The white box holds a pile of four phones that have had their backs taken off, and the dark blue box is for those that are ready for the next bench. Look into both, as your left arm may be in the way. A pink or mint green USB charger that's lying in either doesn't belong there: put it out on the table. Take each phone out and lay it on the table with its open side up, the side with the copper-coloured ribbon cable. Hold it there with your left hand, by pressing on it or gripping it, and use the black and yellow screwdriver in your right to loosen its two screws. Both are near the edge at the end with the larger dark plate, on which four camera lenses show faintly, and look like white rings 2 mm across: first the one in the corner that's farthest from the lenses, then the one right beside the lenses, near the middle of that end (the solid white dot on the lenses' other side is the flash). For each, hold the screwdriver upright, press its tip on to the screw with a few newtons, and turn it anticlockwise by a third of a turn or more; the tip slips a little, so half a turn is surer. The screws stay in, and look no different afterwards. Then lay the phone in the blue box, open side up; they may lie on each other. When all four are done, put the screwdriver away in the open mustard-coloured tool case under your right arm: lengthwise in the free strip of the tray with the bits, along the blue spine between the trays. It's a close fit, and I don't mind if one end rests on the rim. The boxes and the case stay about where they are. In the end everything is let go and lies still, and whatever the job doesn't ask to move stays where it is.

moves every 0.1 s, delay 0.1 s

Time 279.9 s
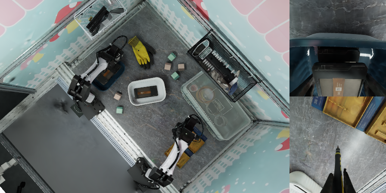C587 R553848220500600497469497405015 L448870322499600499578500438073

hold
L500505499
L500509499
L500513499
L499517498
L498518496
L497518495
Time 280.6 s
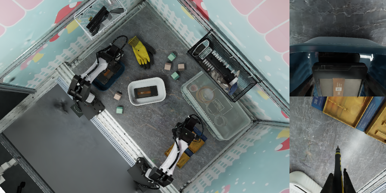C587 R553848220500600497469497405015 L449871323500600501578501438073

L497516495497500501514
L497515494497500501510
L497514494496500502509
L496513493496500502500
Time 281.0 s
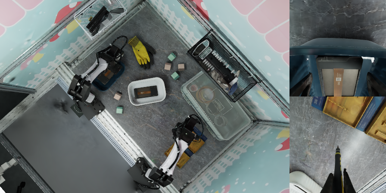C587 R553848220500600497469497405015 L449872323500600501578501438083

L497513493496500502500
L497513494496500502500
L497503494497500501500
L498490496
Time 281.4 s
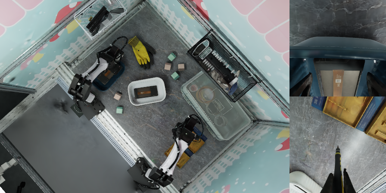C587 R553848220500600497469497405015 L448874322499600499578500438083

L500471499
L501456500
L502444502
L500442498
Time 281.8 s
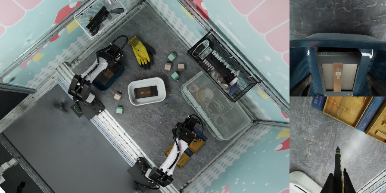C587 R553848220500600497469497405015 L448868323499600499578500438083

L501453490499502500500
L504463484498503500500
L514475476499507498500
L524482472501510495500
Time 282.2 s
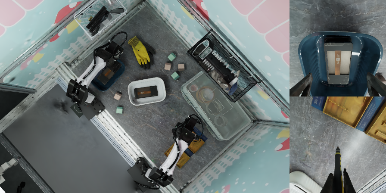C587 R553848220500600497469497405015 L450855323500600500577500437083

L531487470503512493500
L534491469504512491500
L536495469503512491500
L538496471504512490506
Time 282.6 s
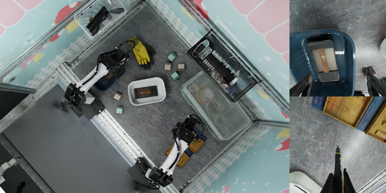C587 R553848220500600497469497405015 L458852313503600502567500426083

L540495473505512489506
L540495473505512488500
L532494480504509489500
L533493480504509489500
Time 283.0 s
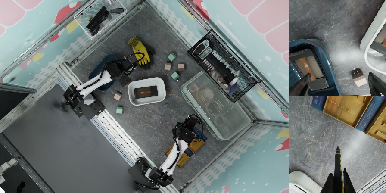C587 R553848220500600497469497405015 L469852303510599505555499417088

L535494478504510489500
L541494473504512489500
L533494480504509490500
L533494481504509490506
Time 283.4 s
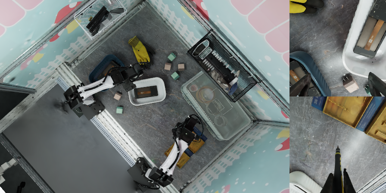C587 R553848220500600497469497405015 L479852295518598506544498410088

L535495480504510490506
L541496474504513489500
L533497482504509491500
L534498483504509491500
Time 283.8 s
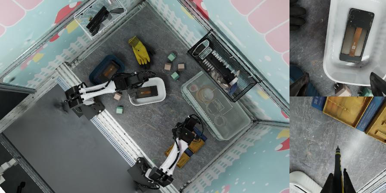C587 R553848220500600497469497405015 L488851287526596506533497406093

L537498482505510490500
L531497485504509491500
L527501489504507492500
L523504493504505492500
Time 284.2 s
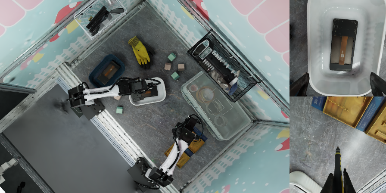C587 R553848220500600497469497405015 L496853281532595506524498403093

L519514494503504494500
L514520495502503496500
L511519499502502496500
L511513500502502496500
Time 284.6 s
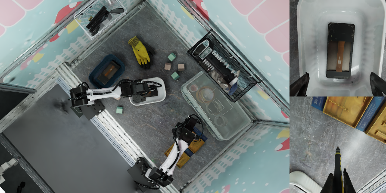C587 R553848220500600497469497405015 L498858279534594506521499402093

L512506499502502495500
L511504499502502495500
L509505499502502496500
L507507499501501497500
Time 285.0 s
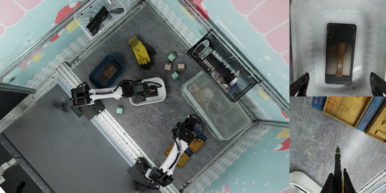C587 R553848220500600497469497405015 L499862279535593506521499402093

L507508499501501497500
L507508499501501497500
L507507499501502497500
L507503499501502497500
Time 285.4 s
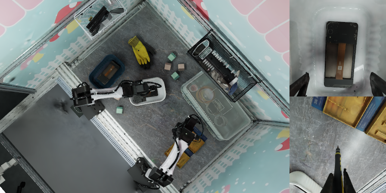C587 R553848220500600497469497405015 L499865279535593506521499402093

L507500499501502497500
L506499499501501497500
L506499499501501497500
L505499499501502498500
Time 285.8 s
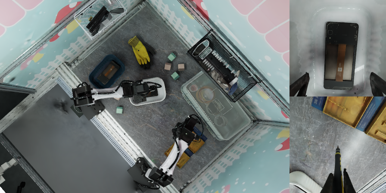C587 R553848220500600497469497405015 L500865280536593506521499402093

L505499499
L504499499
L504499498
L503499499
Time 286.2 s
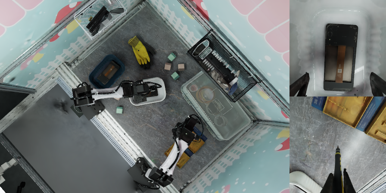C587 R553848220500600497469497405015 L501865279537593506520499402093

hold
hold
hold
hold
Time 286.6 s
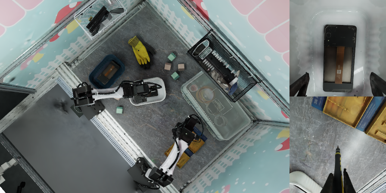C587 R553848220500600497469497405015 L501865279537593506519499402093

L500501500501500496500
L500503500501500494500
L500507500502501488500
L502505501503502483500
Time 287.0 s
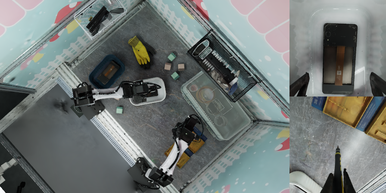C587 R553848220500600497469497405015 L500868279538592507519499402093

L506500501504502477494
L512497502504502474494
L514497503503502479500
L515496503502501484500
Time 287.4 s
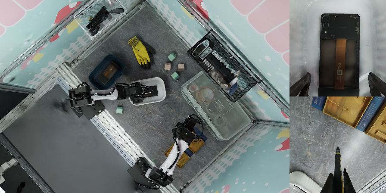C587 R553848220500600497469497405015 L497874278551586509517500401088

L510501501500501490500
L507504500499501493500
L504506500499500496500
L503506500499500497500
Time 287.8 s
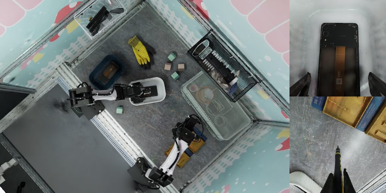C587 R553848220500600497469497405015 L499875279558581510516501401088

L502505500499500497500
L500507500499500497500
L500506500
L501503500
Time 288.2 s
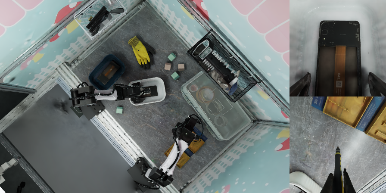C587 R553848220500600497469497405015 L499877279559580510516501401088

hold
hold
hold
hold
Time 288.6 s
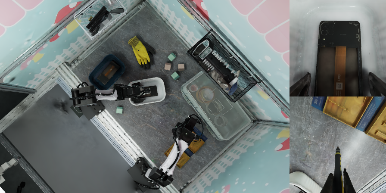C587 R553848220500600497469497405015 L499878279560580510516501401088

hold
hold
hold
hold
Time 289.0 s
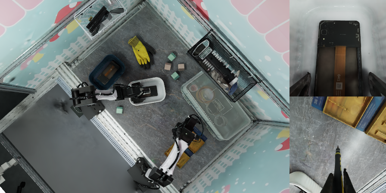C587 R553848220500600497469497405015 L499878279560579509516500401088

hold
hold
L499500500500500500460
L499500500500500500460
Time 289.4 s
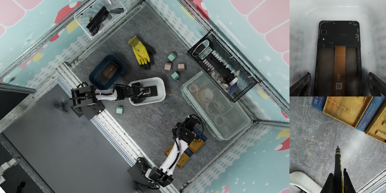C587 R553848220500600497469497405015 L499878279560579509516500401080

L500500500500500500460
L500500500500500500460
L500500500500500500460
L500492500
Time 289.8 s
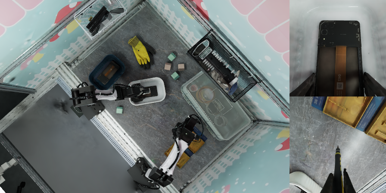C587 R553848220500600497469497405015 L499878279560579509516500401073

L500484500
L500469500
L502455501
L507457502
L507455502
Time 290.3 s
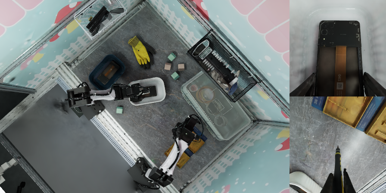C587 R553848220500600497469497405015 L498871278559580509515499401073

L502458500
L500464500
L502456498
L502454496
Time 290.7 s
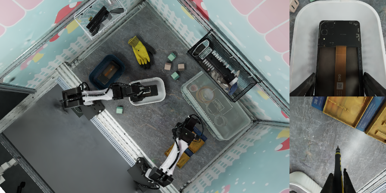C587 R553848220500600497469497405015 L499861278560580509515499401073

L502456488500499500490
L503458481501497499490
L503469468500496499490
L501477462501494500490
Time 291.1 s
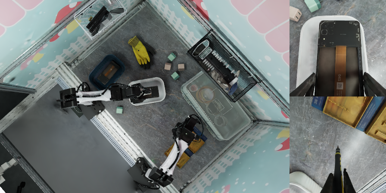C587 R553848220500600497469497405015 L500851274559580507514499401073

L502480468501493499490
L504481470501491498490
L506482470501489497490
L507485465501489497490
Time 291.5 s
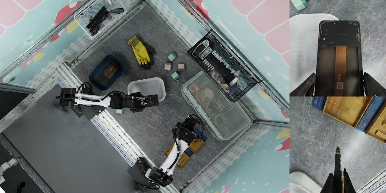C587 R553848220500600497469497405015 L499849260558581507514499401073

L507487474501490497490
L507490476502489497490
L508491473502488497490
L508492464502489497490
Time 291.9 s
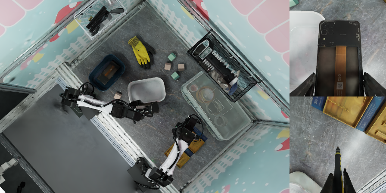C587 R553848220500600497469497405015 L500849248556582510519499402073

L507491473501490496490
L507495477502490496490
L507499476502489496490
L508501474502491496490
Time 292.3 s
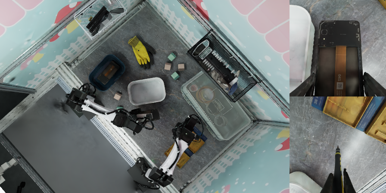C587 R553848220500600497469497405015 L501851237555583512523499403073

L506506475502492496490
L507510482502492495490
R494500502500501500490 L508519488502492494490
R488500505500502500490 L509526492501494494490
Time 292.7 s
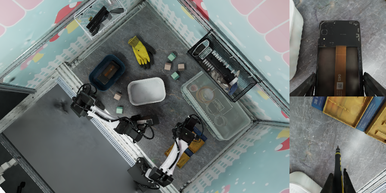C587 R553848220500600497469497405015 L501858229553584515526501404073

R488500504 L508518498501495494490
R479500508500505500490 L506522500502496494490
R471500510500507500490 L507525499502497493490
R473500508500507500490 L507521499502497494490
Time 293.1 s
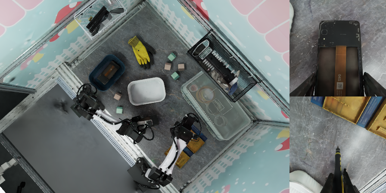C587 R549848222500600497467497406015 L501867227553583516529500404073

R468499509500509500490 L506519499502498495490
R465498511501511499490 L508513498501498494490
R464497511501511499490 L508511498501498494490
R461497512501512499490 L506514500502498495490
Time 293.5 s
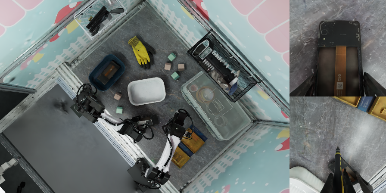C587 R539849226500600496461496408015 L501875227553583516529500404073

R464497511501514499490 L506514502502498495490
R474496507501512499490 L505509502502498496490
R479500506501510499490 L502507502503498498490
R484505505501509499490 L500505502503499500490
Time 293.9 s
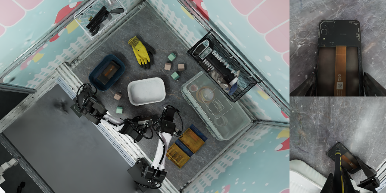C587 R529849230500600495453496412015 L503878227557581516530498405073

R488511504501507499490 L498505503503499501490
R490516502501504500490 L497504503503499501490
R494517500 L497504503503499501490
R496513500 L497504503503499501490
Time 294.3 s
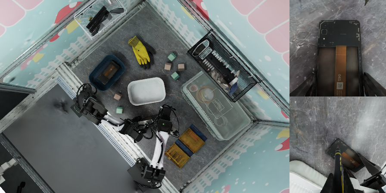C587 R526852231500600496448496415015 L504879227558580517530498405073

R496510501 L497504503
R496508501 L497504503
R496509500 L497504503
R495509500 L497504502
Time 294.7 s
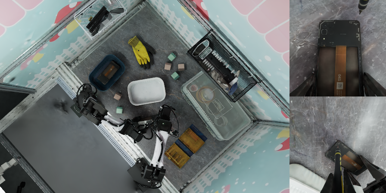C587 R526855231500600496447497415015 L504879227558579518531499405073

R495509499 L497503502
R495506499 L497503502
R495504499 L497503502
R495502498 L497503502
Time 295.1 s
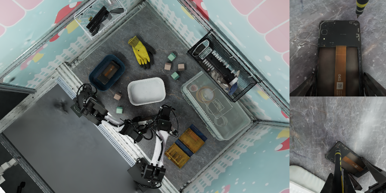C587 R526857231501600497447498415015 L504879227558579519531499405073

R495502498 L498503501
R495502497 L498502501
R495502497 L498502501
R496501497 L498502501
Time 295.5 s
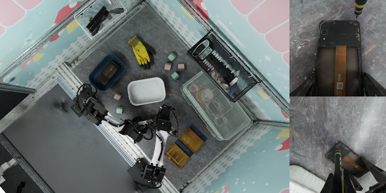C587 R525858231501600497447498415015 L504879227558579519531499405073

R497499499 L498502501
R499498500 L498502501
R499498500 L498502501
R499498500 L498502500
L498502500
L498502500
L498502501
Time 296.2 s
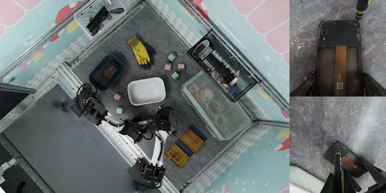C587 R525858231500600497447497415015 L504879227558579519531499405073

L498502501
L498502501
L498502500
R500502500 L498502500
R500504501 L498502500
R500505501 L498502500
R500505502 L498502501
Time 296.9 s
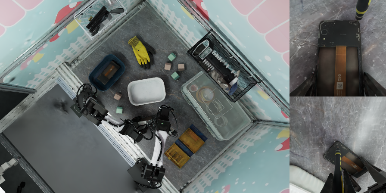C587 R524858231500600497447497415015 L504879227558579519531499405073

R501506501 L498502501
R501507501 L498502501
R501506501 L498502500
R501504502 L498502500
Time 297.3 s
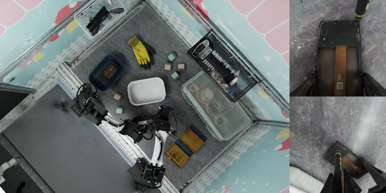C587 R524860231500600497447498415015 L504879227558579519531499405073

R501503502 L498502500
R501503502 L498502501
R501503502 L498502501
R501503502 L498502501
R501503502 L498502501
R501502502 L499502501
R501502502 L498502501
R501502502 L498502501
R501502502 L498502501
R501502502 L498502501
R501502501 L498502501
R500504501 L498502501
R500505501 L498502501
R500506501 L498502501
R500507500 L499502501
R500507497499476500490 L499502501
R499506496499453500490 L498502501
R499507494499433499490 L498501501
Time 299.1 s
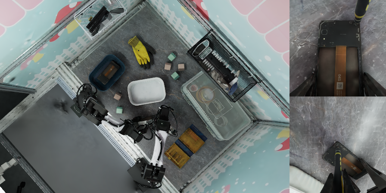C587 R524860231500600497455497411015 L504879227558579519531499405073

R500506493500423499490 L498502501
R501506493500417499490 L498502501
R502506493500414499490 L498502501
R504506494500413499490 L498502501
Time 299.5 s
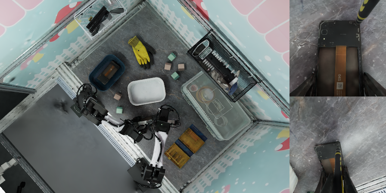C587 R523860229501600498523498403015 L504879227558579519531499405073

R505506494500413500490 L498502501
R505506496500412500490 L498502501
R506506497500412501490 L498502501
R507506499500412501490 L498502501
